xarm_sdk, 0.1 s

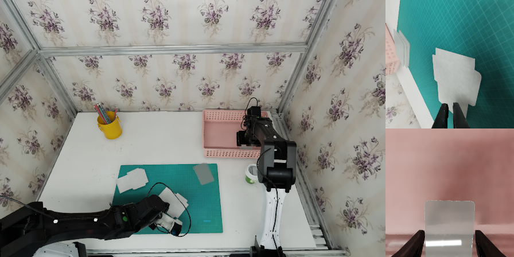R 505 -341 27, 32 -2 -95, -6 -100 1, 60. L 196 26 45, 54 -42 -73, -58 45 -68, 4. Camera -115 -77 881, 64 0 -76, -1 -100 0
right.set_servo_cartesian([505.3, -341.0, 26.5, 179.6, -18.4, -3.1])
right.set_gripper_position(584)
left.set_servo_cartesian([195.8, 26.1, 44.8, -136.9, -0.2, -127.9])
left.set_gripper_position(42)

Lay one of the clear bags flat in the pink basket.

right.set_servo_cartesian([503.4, -340.0, 22.0, 179.8, -18.4, -3.2])
right.set_gripper_position(552)
left.set_servo_cartesian([195.9, 26.1, 44.8, -136.9, -0.2, -127.9])
left.set_gripper_position(36)
